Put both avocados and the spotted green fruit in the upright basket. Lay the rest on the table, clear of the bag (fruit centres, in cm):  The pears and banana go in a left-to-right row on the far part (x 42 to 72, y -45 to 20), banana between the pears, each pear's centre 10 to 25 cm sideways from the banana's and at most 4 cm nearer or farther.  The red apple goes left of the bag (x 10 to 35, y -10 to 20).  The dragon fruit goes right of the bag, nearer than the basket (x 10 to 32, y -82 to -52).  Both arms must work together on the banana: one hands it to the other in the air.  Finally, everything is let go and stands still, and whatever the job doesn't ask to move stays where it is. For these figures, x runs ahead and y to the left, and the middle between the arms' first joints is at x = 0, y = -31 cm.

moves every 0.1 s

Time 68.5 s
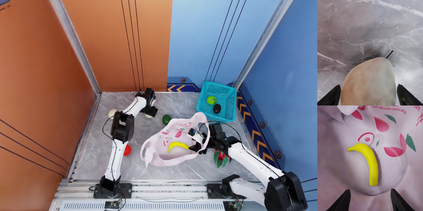C551 R545702343445578529550502587061 L478719408512597519592496461086

R495529509
R493531511500502500500 L498494495
R490530513 L497489491
R490528513503503500500 L496481486
R490525514503503500500 L495467486
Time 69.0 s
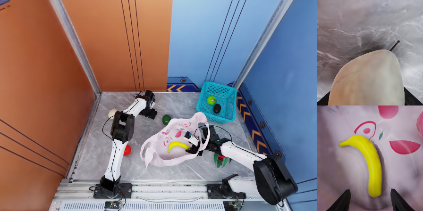C551 R543715344445579526549505587061 L477723404510598514592496461086

R492521514504503500500 L495451485505500499500
R493518514504504500500 L495443484507500498500
R495515511503504500500 L493445479505500499500
R496512509503503500500 L492452476503500499500
R498507508502503500500 L494465483
